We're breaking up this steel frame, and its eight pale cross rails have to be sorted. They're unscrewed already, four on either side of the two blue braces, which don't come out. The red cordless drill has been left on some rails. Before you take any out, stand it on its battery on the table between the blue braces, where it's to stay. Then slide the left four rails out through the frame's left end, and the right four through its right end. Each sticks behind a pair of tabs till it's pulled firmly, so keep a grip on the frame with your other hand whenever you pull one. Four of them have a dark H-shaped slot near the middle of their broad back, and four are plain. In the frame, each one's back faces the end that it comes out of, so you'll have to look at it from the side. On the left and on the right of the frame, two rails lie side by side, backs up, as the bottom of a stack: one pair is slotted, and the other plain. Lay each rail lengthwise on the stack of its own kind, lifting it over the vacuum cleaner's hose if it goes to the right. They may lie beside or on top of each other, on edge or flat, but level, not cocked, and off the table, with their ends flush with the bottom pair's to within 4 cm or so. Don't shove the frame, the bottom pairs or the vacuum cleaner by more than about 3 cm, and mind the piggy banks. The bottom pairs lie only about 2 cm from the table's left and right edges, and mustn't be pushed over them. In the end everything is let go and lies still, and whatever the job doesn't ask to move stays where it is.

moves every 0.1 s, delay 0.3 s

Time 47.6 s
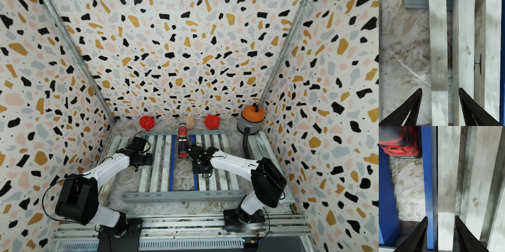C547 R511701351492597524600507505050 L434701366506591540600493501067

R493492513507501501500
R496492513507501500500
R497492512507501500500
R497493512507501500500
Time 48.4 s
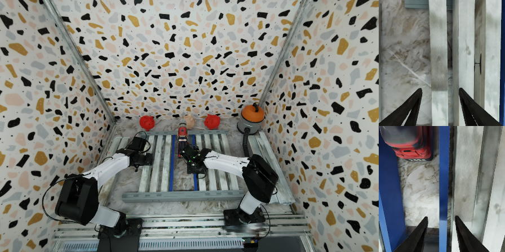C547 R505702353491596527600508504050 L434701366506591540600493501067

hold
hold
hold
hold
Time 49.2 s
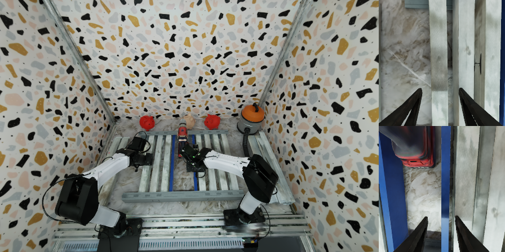C547 R504701355491594531600509504045 L434701366506591540600493501064

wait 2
R501505499499500499500 L500509498497500501500
R501509498498500497500 L499517497494500502500
R502514498497500496500 L499528494491500503500
R503517497496500495500 L498538492487500504500
R502520497495500495500 L498538491487500504500
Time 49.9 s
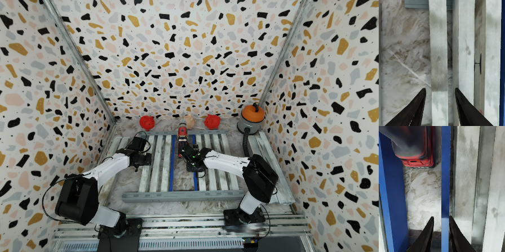C547 R504701355491595531600508504029 L434701366506591540600494501052

R501521496495500496500 L498535491488500504500
R501516497496500497500 L499523493492500502500
R499509498 L499514496495500502500
R500505498 L499508497
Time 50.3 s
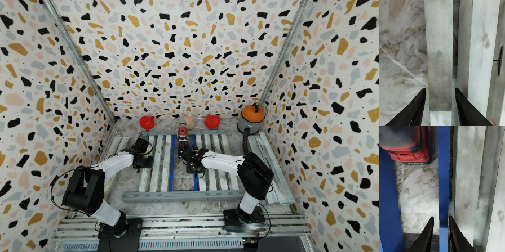C547 R505706355495596528600504503029 L433710364503595530600497502052

R500504497 L499507498
R500504497 L499507498
R500504497 L499507498
R500504497 L500506498
R500503498 L500504499
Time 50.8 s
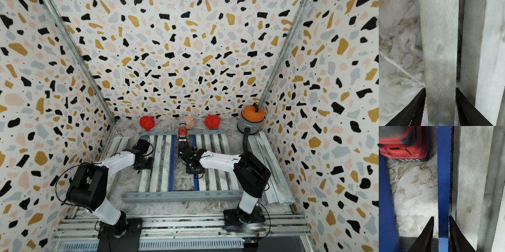C547 R505708355497596527600502503029 L433713363502596526600497502052

R501502498
R501501498
hold
hold
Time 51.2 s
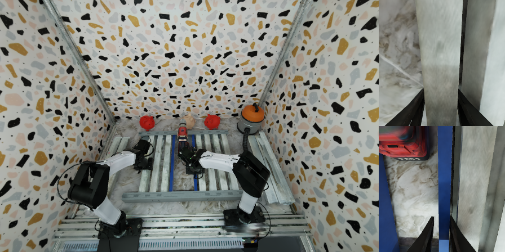C547 R504709354497597526600502504029 L433715363501597524600498502052

hold
R503501499499500498472 L500500499500499500460
R505503499498500496472 L501500500500499500460
R502502499498499498485 L500500500500499500465
R500502499498499499485 L499500500500499500465
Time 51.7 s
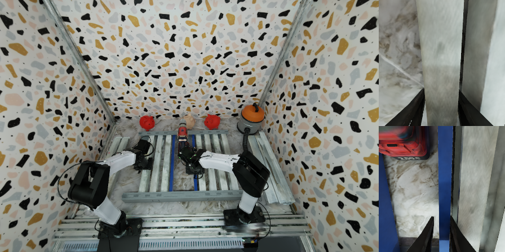C547 R505709354498597526600502503022 L433715363501597524600498502044

R516509492495501492485 L484502496498497506465
R533516485492502485490 L469504492497495511490
R558529466482502474490 L460472519512490517490
R582542445472502463490 L452439547527485523490
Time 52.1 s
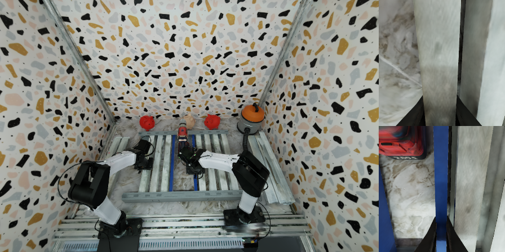C547 R505709354499597525600500503016 L434715363501597524600498501035

R580541445472502464490 L453440546527485522490
R578539446473502465490 L453443544527485521490
R568527460481502470490 L449486500504489519490
R559517473488502474490 L442527457482492519490
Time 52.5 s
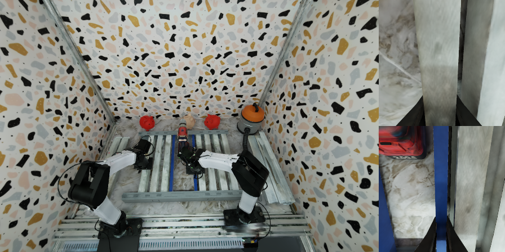C547 R505709354500597525600499503016 L433714363499597524600501501035

R559519472487502474490 L443525458482492520490
R561522471486502473490 L447522462484493519490
R561523470486502473490 L460519464485495516490
R561523470486502473490 L465519464485496515490
